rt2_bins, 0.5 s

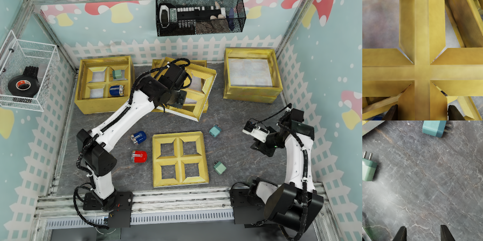R 192 -308 138, 24 36 -90, 85 -53 1, 28. L 356 11 241, 46 -21 -86, -38 -92 2, 46. Camera -121 2 979, 45 -1 -89, -2 -100 0

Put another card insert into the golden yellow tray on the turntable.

0 128 128 128 128 128 128 177 169 119 113 128 128 171 136
